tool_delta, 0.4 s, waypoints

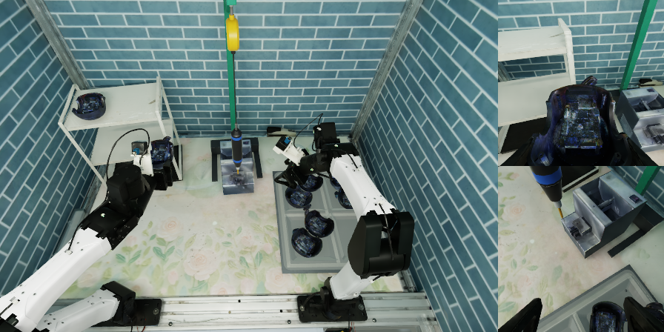R 117 675 517, -63 71 32, 47 3 88, 81. L -266 588 486, 3 23 97, 100 3 -4, 76. Camera 896, 1 78 62, 100 -1 0

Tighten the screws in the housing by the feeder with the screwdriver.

R620467512510555491488 L414577485441506510488
